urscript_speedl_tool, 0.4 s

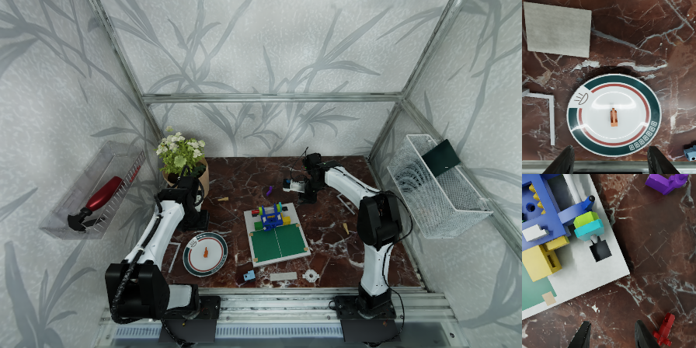R 171 799 527, -29 95 12, 19 -6 98, 36. L -243 748 369, 1 99 14, 100 -1 1, 59. Camera 902, 0 77 64, 100 1 0

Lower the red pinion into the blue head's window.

speedl(in_tool([-0.128, 0.186, 0.022, -0.25, 0.21, 0.90]), a=5) # right
rq_move(127) # right
speedl(in_tool([0.000, 0.000, 0.000, 0.00, 0.00, 0.00]), a=5) # left
rq_move(93) # left
